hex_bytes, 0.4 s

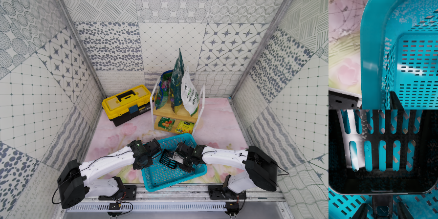R 129 857 259, -19 98 8, 37 0 93, 37. L -109 792 244, -7 99 13, 96 3 28, 23. Camera 878, 1 77 63, 100 -2 0

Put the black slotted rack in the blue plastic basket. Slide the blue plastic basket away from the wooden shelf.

8068166377C382C80A99B8017FA7F98017FC800CA2
